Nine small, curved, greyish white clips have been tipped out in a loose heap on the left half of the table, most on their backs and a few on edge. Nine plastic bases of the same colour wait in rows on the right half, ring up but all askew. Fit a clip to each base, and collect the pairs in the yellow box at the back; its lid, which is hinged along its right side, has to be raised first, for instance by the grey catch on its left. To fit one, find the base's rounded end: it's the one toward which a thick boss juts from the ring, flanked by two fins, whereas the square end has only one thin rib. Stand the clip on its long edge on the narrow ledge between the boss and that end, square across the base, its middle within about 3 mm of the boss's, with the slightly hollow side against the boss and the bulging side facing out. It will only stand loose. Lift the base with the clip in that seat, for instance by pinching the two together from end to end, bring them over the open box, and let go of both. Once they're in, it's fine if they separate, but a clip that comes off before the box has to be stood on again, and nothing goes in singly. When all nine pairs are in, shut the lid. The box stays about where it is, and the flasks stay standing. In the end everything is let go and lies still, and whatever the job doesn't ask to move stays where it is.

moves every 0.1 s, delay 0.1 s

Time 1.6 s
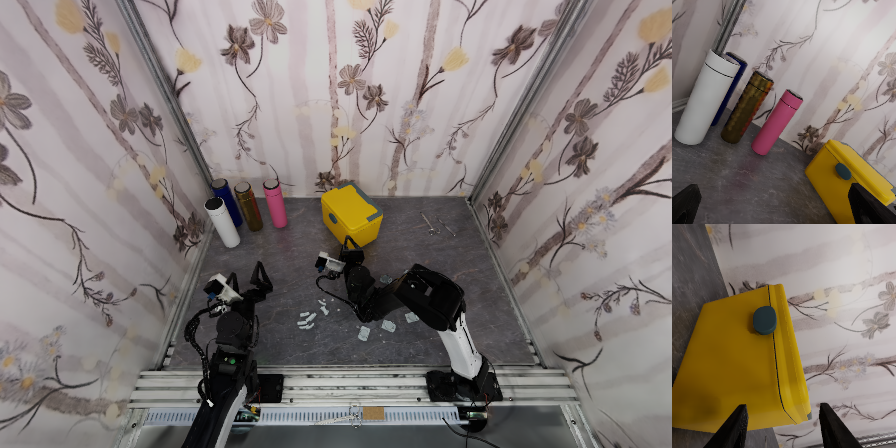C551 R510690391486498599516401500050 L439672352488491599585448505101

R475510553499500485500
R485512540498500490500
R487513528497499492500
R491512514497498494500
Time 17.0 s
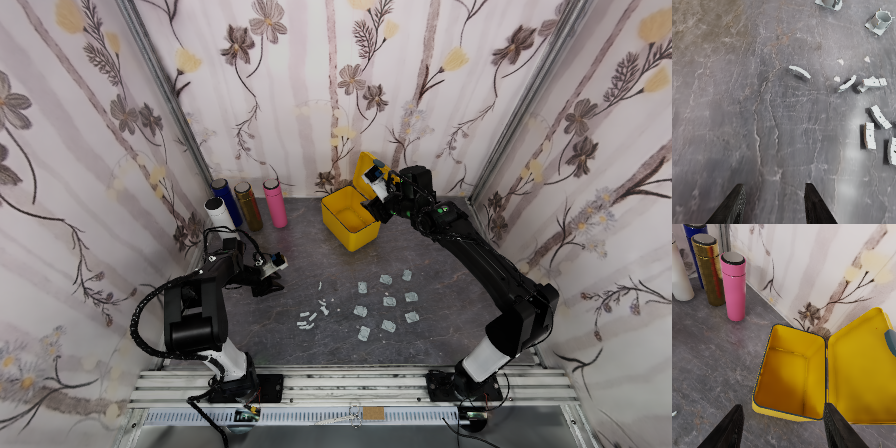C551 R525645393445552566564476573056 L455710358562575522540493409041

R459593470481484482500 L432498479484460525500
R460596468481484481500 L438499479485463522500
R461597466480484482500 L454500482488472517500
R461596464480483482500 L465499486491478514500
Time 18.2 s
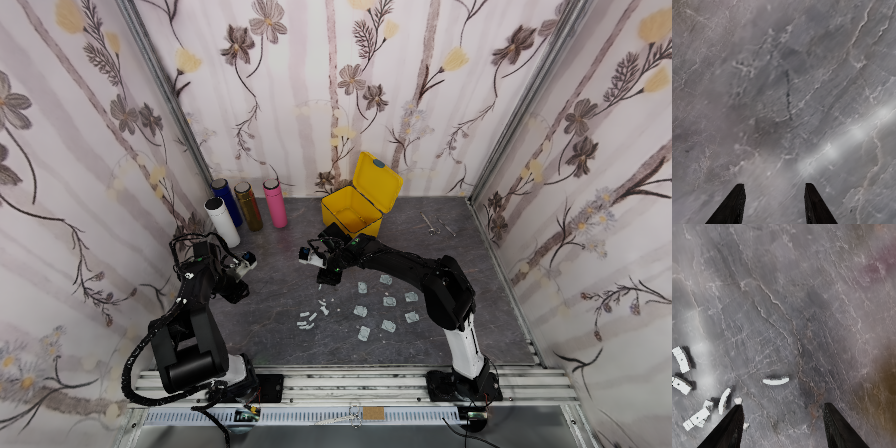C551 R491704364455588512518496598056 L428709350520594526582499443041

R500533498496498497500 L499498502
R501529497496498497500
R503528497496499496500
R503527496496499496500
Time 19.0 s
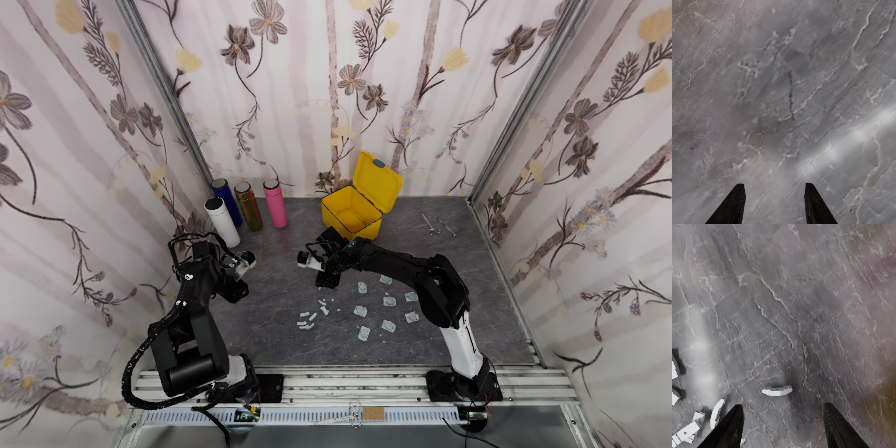C551 R490711364456589509516498599056 L428708350519594528583500444041

R501504498
R499498500
R499497501
R500497501
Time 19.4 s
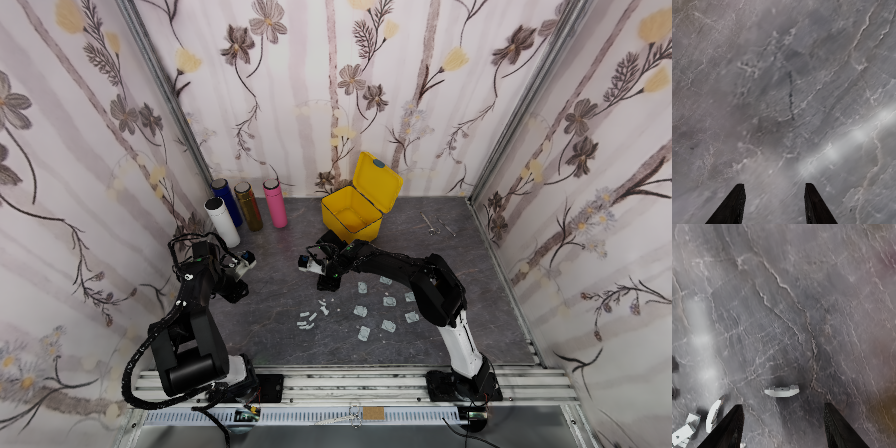C551 R490714363458590507516500599056 L428708350519594528583500444041

R500497501
R500497501
R500498501
R500498501
R500498501
R500498501
R500498500
R499504500500500500484
R499509500500499500484
R499514500500499500491
R499520500
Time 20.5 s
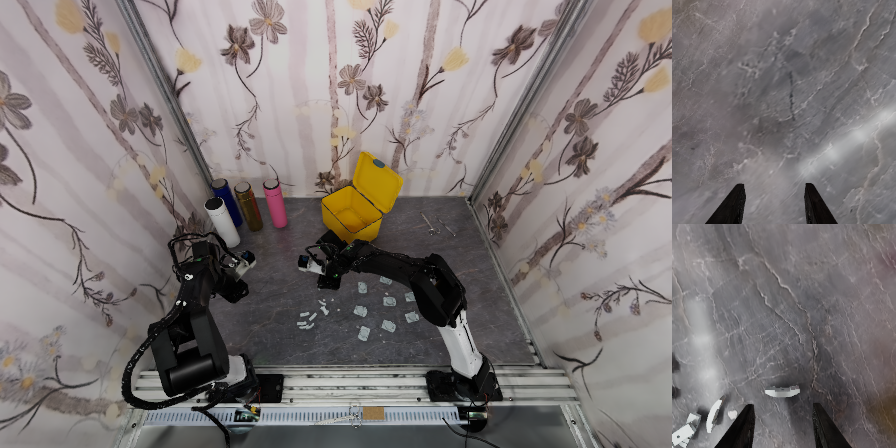C551 R490714363458590507515500599040 L428708351519594528583500444041

R499524499
R500526499
R501521499
R500515499
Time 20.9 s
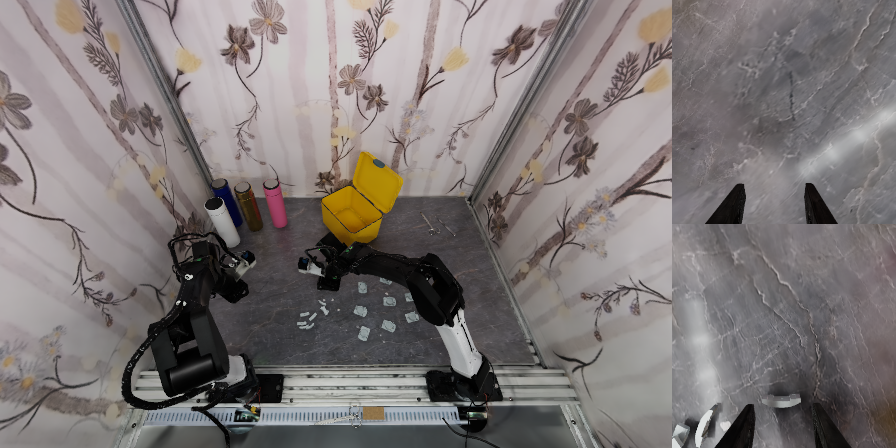C551 R490718363457590507515500599040 L428708351519594528583500444041

R500510499
R500509499
R501510498
R501510498
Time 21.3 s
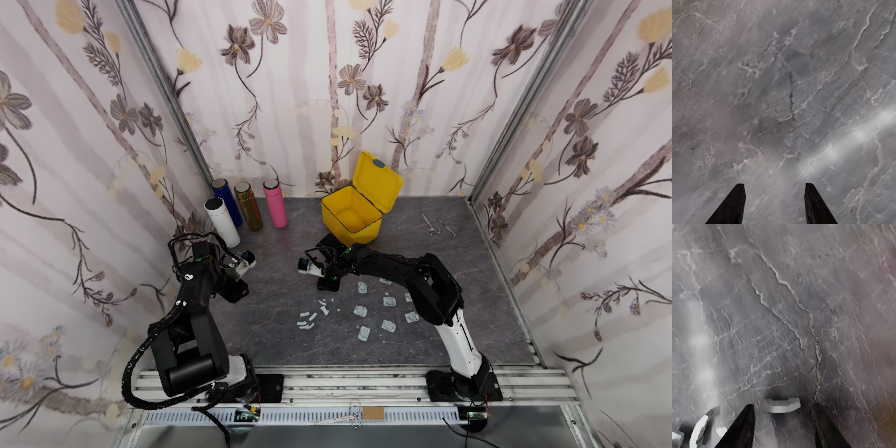C551 R490719363457590507515499599040 L428708351519594528583500444041

R501509498
R501507498
R500503499
hold
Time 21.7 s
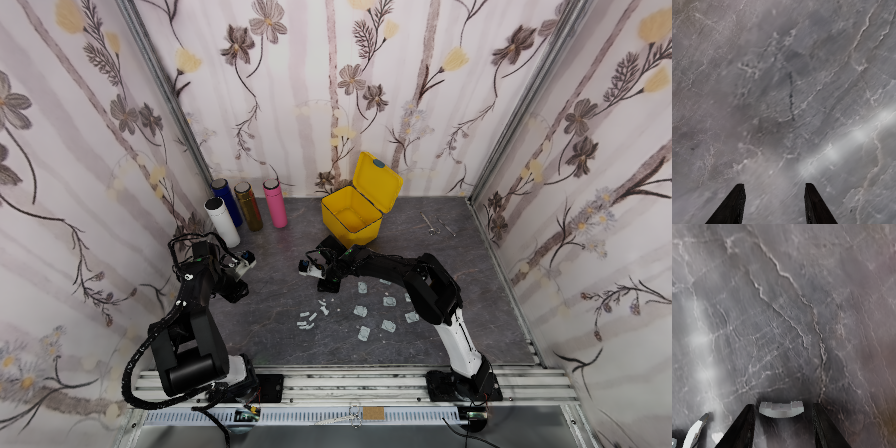C551 R490722363458590506515500599040 L428708351519594528583500444041

hold
hold
R500499500500500500483
R500499500500500500483
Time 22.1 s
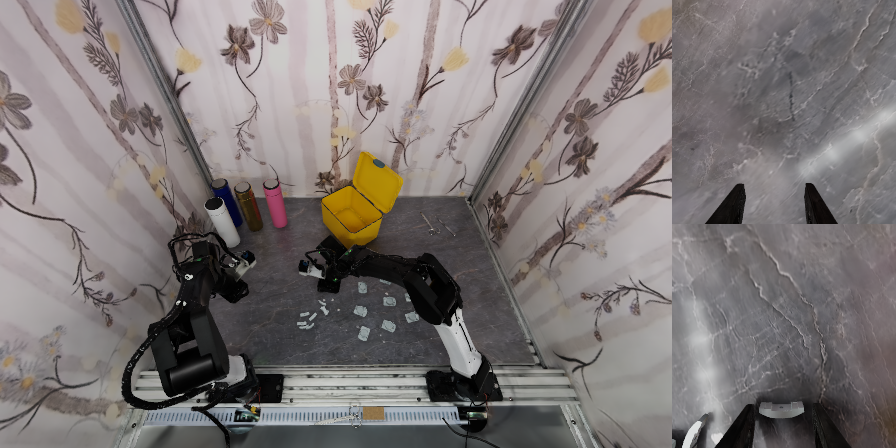C551 R490722363458590507515500599037 L428708351519594528583500444041

R500499499500500500490
R500500499500500500495
R500500500500500500495
R500500500500500500495
R500499500500500500505
hold
R501489501
R502479501
R514470499 L511500498498503502500
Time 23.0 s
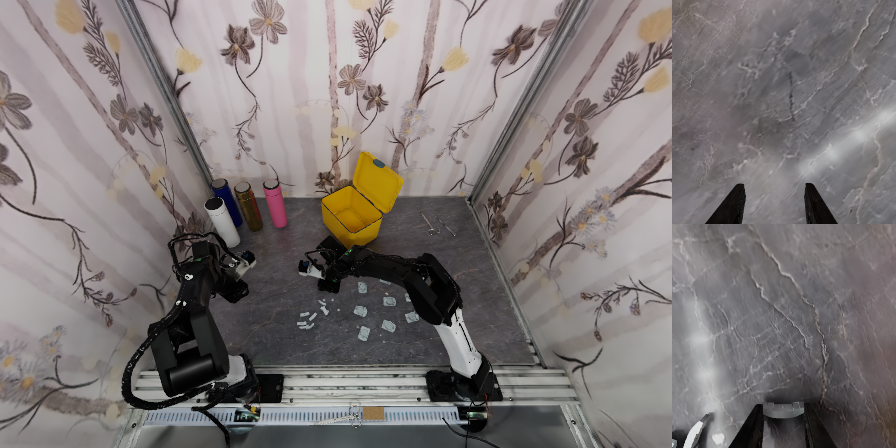C551 R490722363458590506515500599028 L428708351519594528583500444041

R526462497500498500500 L522501497496505505500
R549458490501495501500 L543501493492510510500
R570460486502492502500 L558501488488512515500
R584466482501490501500 L566500482485513519500
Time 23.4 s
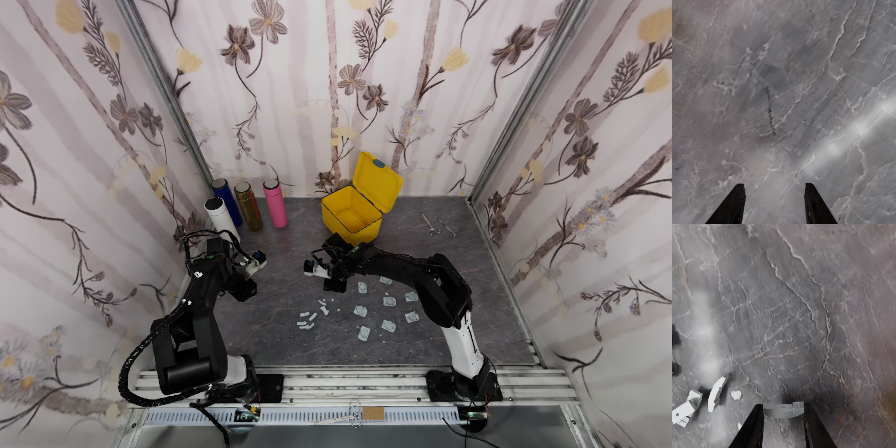C551 R499716360459591504511501599028 L438708351518596523577501436041

R585471481502488501500 L566498480484511522500
R583475478502486501500 L564498482484510524500
R583478474501485501500 L563501481484509526500
R583488472500484501500 L560501480484509527500
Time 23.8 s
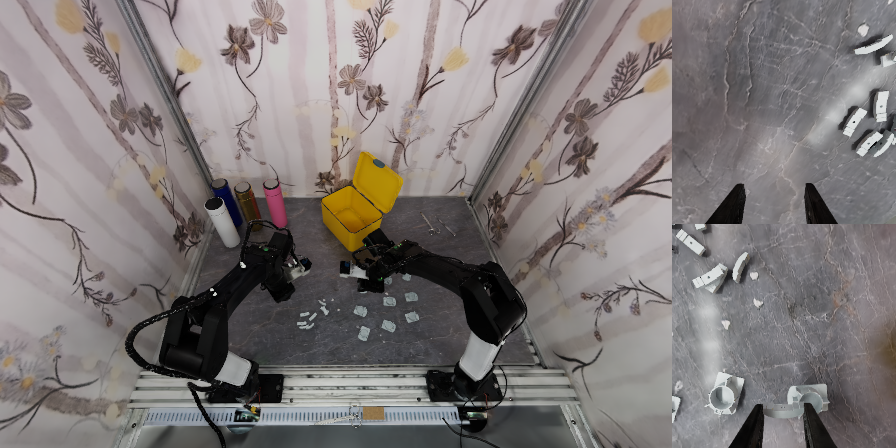C551 R527708355458591502504500600028 L465708347505600506559502419041

R583498470500484500500 L558499479485509527500
R583507466499483500500 L549498481486508525500
R583509465499482500500 L540497481487507524500
R576507467499482500500 L521503482490505520500
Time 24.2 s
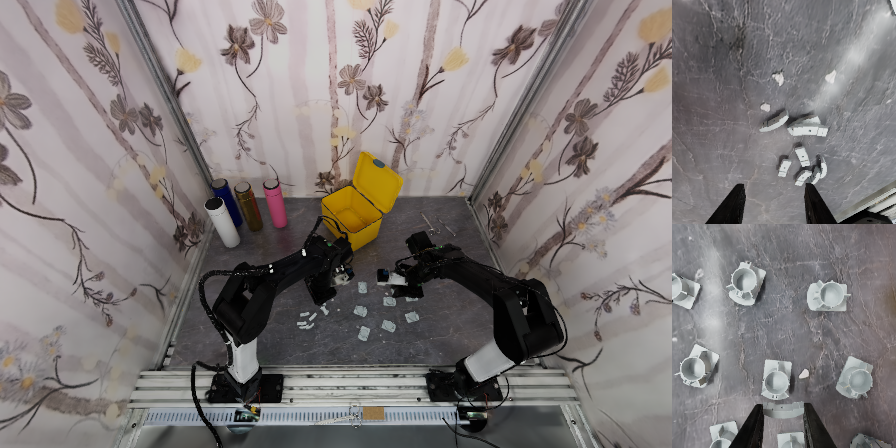C551 R554709350459591498495500600028 L491709343485599492545500411041

R570506468500482500500 L507508484492503517500
R552506470500483501500 L493511487495501514500
R540507471499485501500 L490512492497501511500
R518510476499488501500 L490507495499501508500
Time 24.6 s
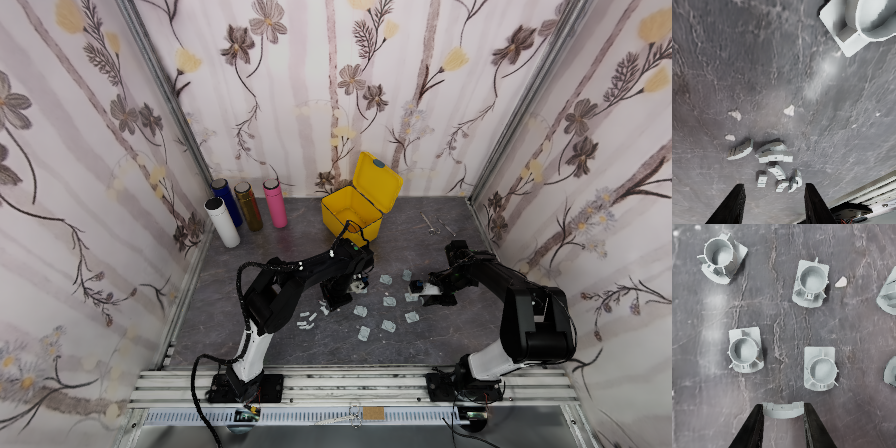C551 R577713345460591495485499599028 L498713340475596485542497409041

R504514480498491501500 L490504496500501507500
R495515483497494500500 L490503496500501506500
R493514489497497500500 L490503496500501506500
R490509491 L490502496500501506500
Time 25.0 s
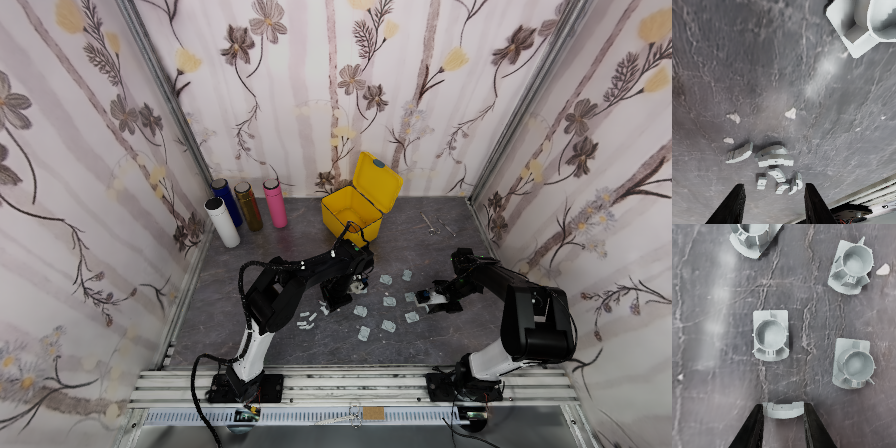C551 R579717340459591492477498597028 L498714340474595485542497409041

R490505492 L491502496500501506500
R489503491497501500500 L492501496500501506500
R489501491497502500500 L494500496499501504500
R489501491496503500500 L495500496499501503500
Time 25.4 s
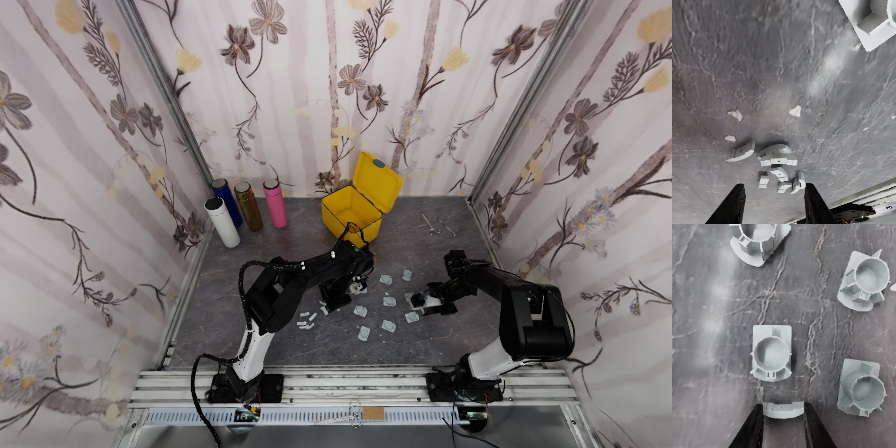C551 R576720340460591492473497596028 L496714340472595486542499409041

R490499491496503500500 L496501497498500503500
R493498493497504501500 L497500498
R496497493497504501500
R499496493497503501500
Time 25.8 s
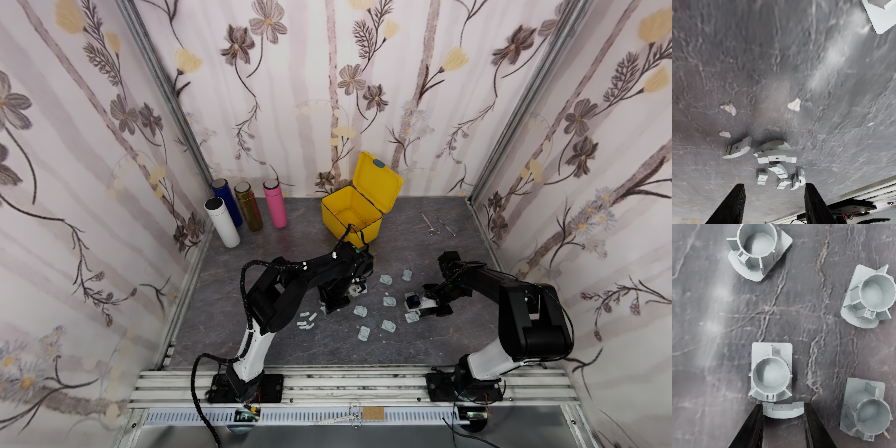C551 R573721339460591491473498596028 L495715339468594485542499409041

R499495493497503501500 L502498501
R499495493497502501500 L503498502
R499495493497502501500 L503498502
R499496493497502501500 L503499502
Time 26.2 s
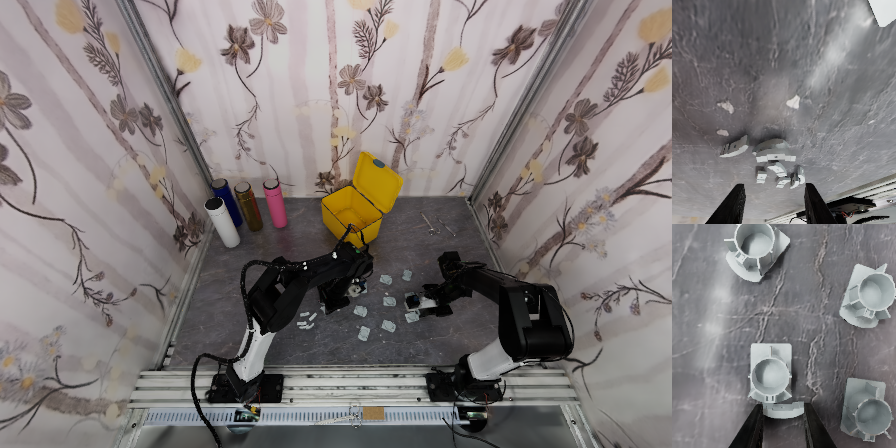C551 R573721339460591491474498597028 L495715339468593484542499409041

R499497493497502500500 L502499501
R500498494
R500500495
R500500497
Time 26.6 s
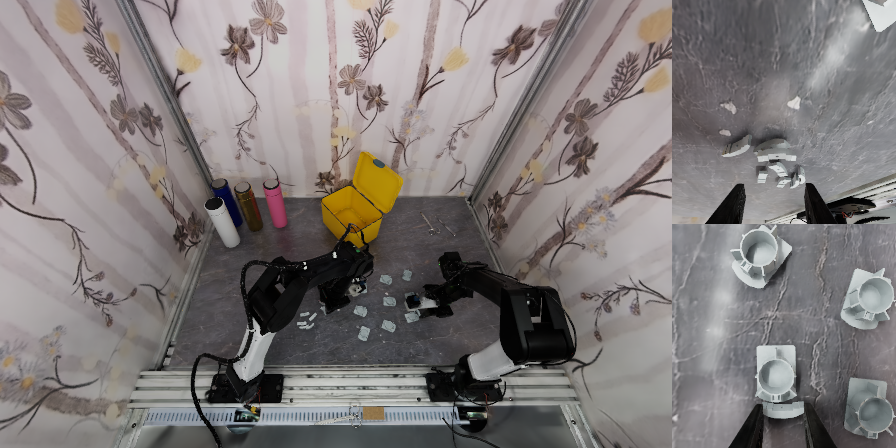C551 R572720338459591491476499597028 L495714339468593485542499409041

hold
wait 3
R499501500
R497502500
R497503500
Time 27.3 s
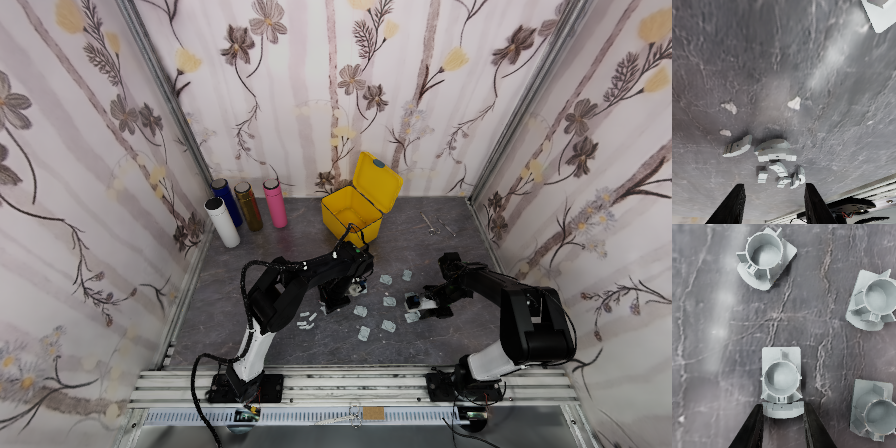C551 R572720337459591489476501597028 L495714339468594485542499409041

R497503501
R498502503
R499501504
R500501505
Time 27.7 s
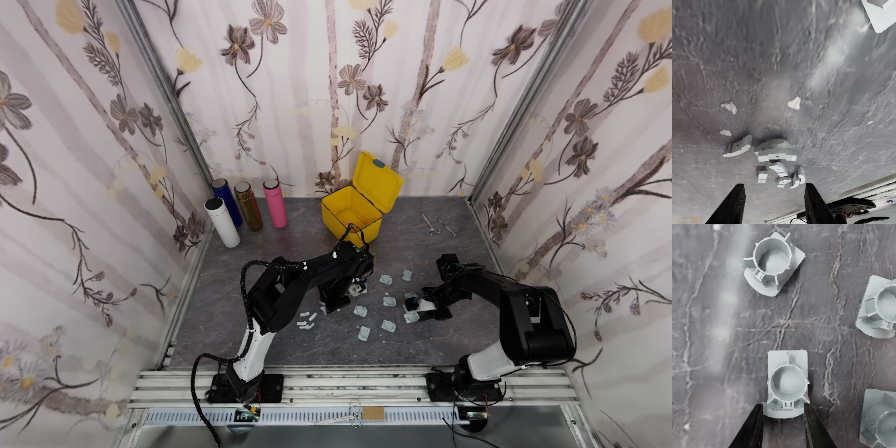C551 R571721335459591488476502597028 L495714339468594485542499409041

R500501505
R500501505
R500501505
R500501504
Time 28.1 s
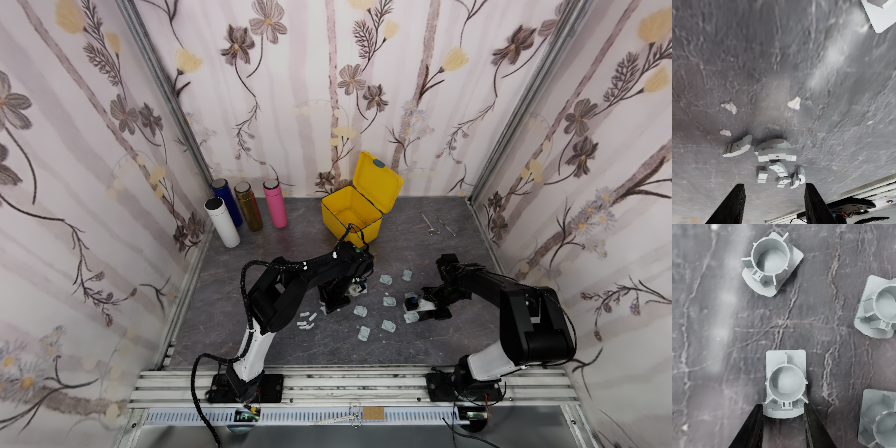C551 R571721336459591489476501597028 L495714339468594485542499409041

R500500503
hold
hold
hold
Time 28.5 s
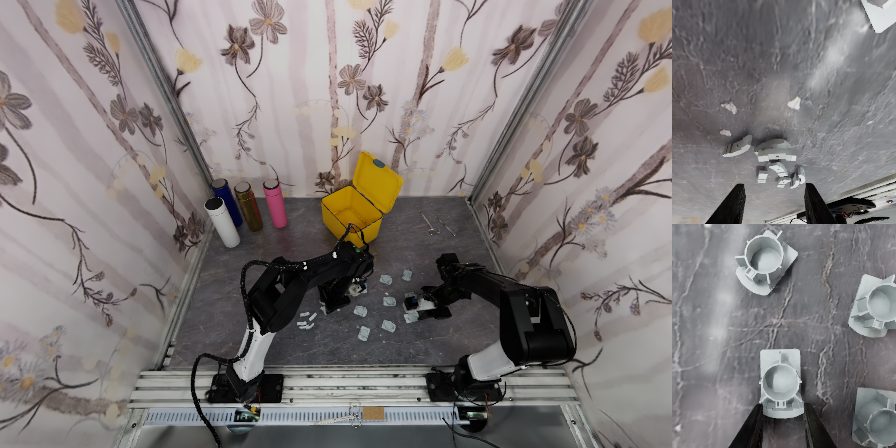C551 R571721337459591490476500597028 L495714339468594485542499409041

hold
R500500500500500501538 L501505500
R500500500500500501538 L501509500
R500500500500500501523 L501513499
L500517498
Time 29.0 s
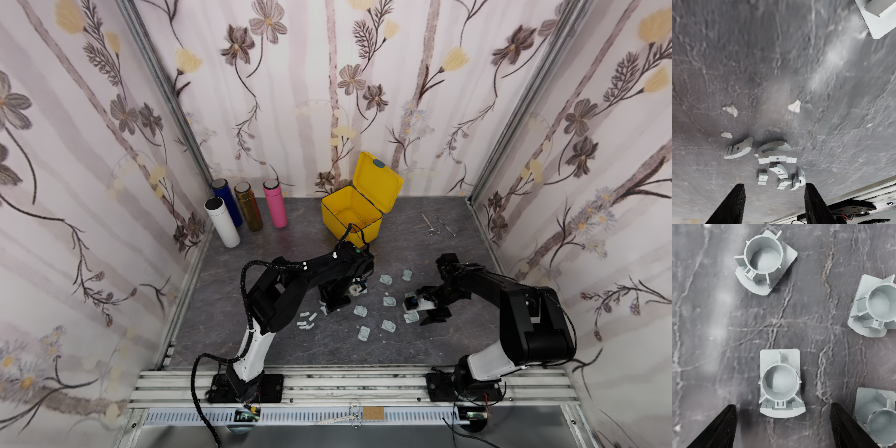C551 R571721337459591490476500597065 L496715340469594486542500409041

R500491499 L499520497500500501500
R500482499 L498521496
R498479498499508499500 L498517497
R497479500498516497500 L498512498
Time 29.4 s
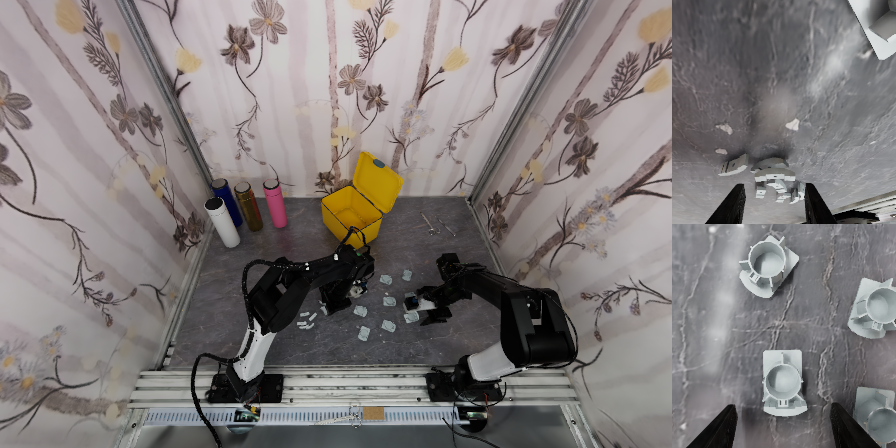C551 R571719336459591490477500597065 L496718339470594487541500409041

R495486499495535495500 L497509498
R495494498492551493500 L496508497
R496500497490565491500 L496508497
R497502502491574490500 L495508496
